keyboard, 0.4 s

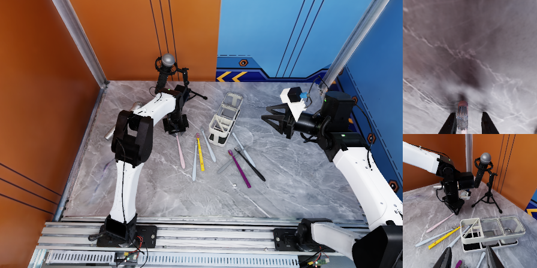R 210 550 421, -81 27 51, 53 0 85, 35. L -108 828 525, 1 100 0, 97 -1 24, 25. Camera 849, 0 85 53, 100 0 0

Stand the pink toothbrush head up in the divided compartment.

R> x1 L> x4
